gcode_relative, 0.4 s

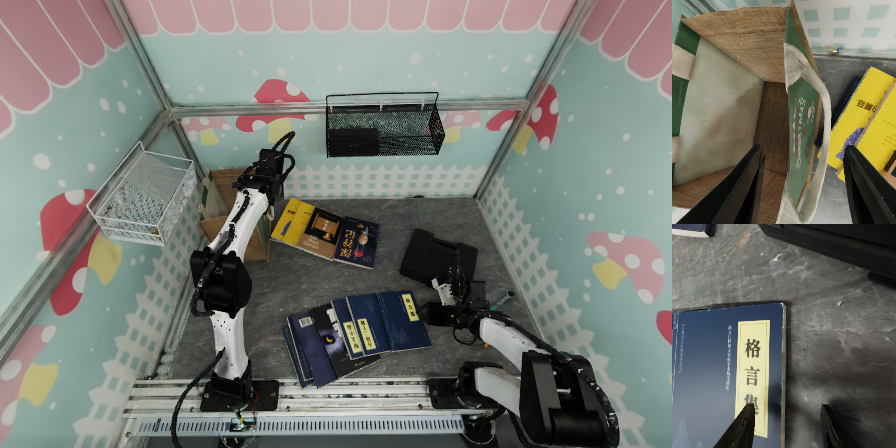R 224 -236 24, 43 47 -77, 14 -88 -46, 45. L 544 281 254, 66 35 -66, 26 -94 -23, 54. Camera -129 47 890, 64 0 -77, -1 -100 0

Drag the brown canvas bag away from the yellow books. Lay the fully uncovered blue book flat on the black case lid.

T1 G91 G1 X8.3 Y0.1 Z12.0 A-0.1 B-0.6 C-0.4 S44.0
T2 G91 G1 X19.9 Y13.5 Z-20.1 A-0.4 B2.2 C0.9 S54.1
